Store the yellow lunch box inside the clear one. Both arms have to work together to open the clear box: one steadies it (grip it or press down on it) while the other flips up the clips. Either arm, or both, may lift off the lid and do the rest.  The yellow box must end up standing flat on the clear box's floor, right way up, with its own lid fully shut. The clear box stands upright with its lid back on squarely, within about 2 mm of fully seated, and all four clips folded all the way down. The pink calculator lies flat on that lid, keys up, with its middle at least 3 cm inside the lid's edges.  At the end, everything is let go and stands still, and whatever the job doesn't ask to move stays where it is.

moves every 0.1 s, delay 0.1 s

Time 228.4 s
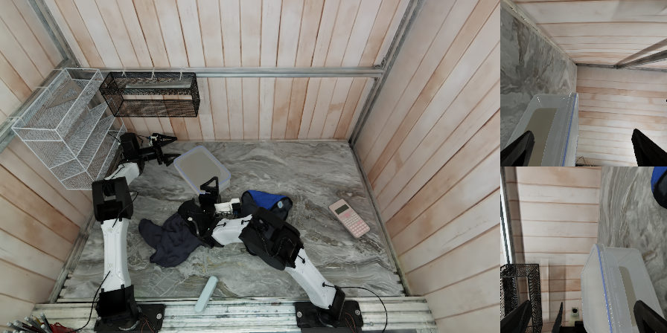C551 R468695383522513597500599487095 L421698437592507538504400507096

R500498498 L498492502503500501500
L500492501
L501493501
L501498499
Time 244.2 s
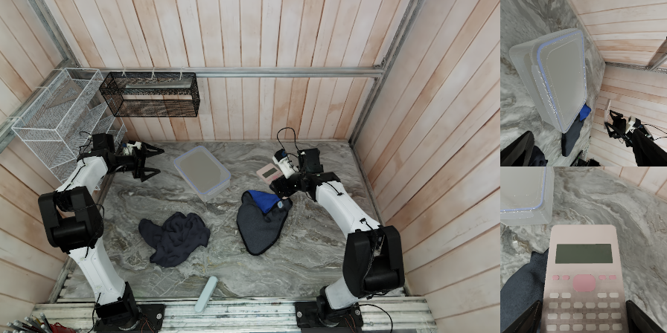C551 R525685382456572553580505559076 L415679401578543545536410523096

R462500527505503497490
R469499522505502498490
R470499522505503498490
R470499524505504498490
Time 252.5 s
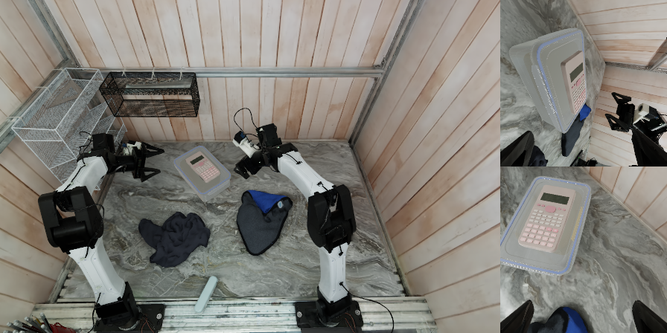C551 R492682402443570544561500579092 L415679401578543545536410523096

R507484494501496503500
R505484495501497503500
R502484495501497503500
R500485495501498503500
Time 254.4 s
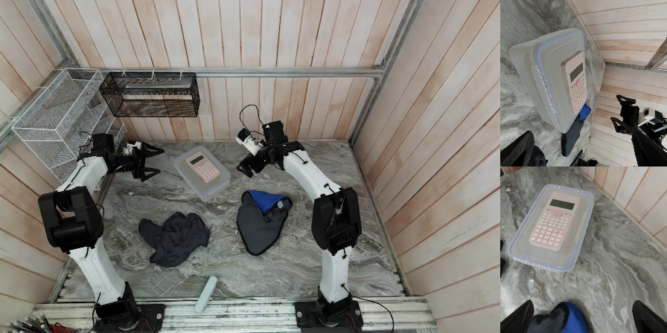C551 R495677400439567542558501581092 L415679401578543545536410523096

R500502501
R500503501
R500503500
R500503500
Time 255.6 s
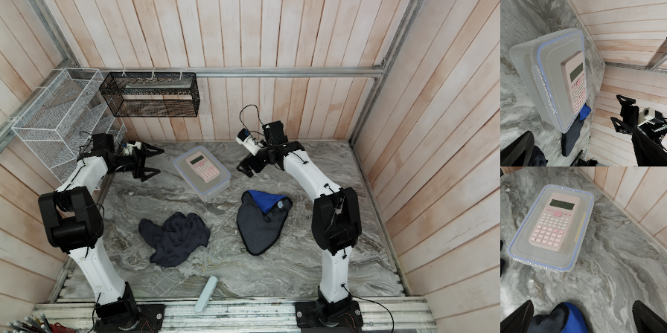C551 R495677401439567543558501581092 L415679401578543545536410523096

done
